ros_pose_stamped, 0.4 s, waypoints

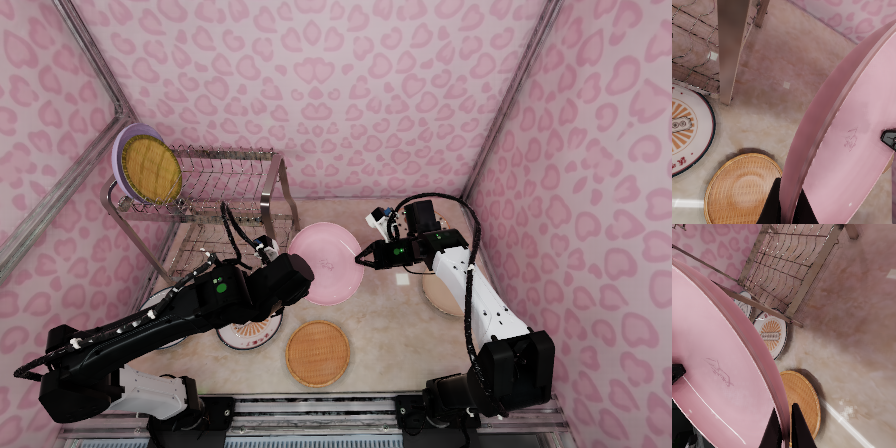R 298 -120 249, 20 80 -56, 45 -59 -67, 6. L 222 38 277, 65 -20 -73, 19 -89 41, 8. Camera -122 -60 890, 64 0 -77, -1 -100 -1
right_pose: {position: {x: 0.2981, y: -0.1198, z: 0.2488}, orientation: {x: -0.869, y: -0.166, z: -0.194, w: 0.424}}
right_gripper: {position: 0.0057}
left_pose: {position: {x: 0.2224, y: 0.0380, z: 0.2770}, orientation: {x: 0.916, y: 0.165, z: 0.324, w: 0.168}}
left_gripper: {position: 0.0085}

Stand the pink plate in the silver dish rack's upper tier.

right_pose: {position: {x: 0.2970, y: -0.1231, z: 0.2502}, orientation: {x: -0.869, y: -0.168, z: -0.195, w: 0.422}}
right_gripper: {position: 0.0324}
left_pose: {position: {x: 0.2239, y: 0.0410, z: 0.2771}, orientation: {x: 0.915, y: 0.169, z: 0.329, w: 0.160}}
left_gripper: {position: 0.0000}
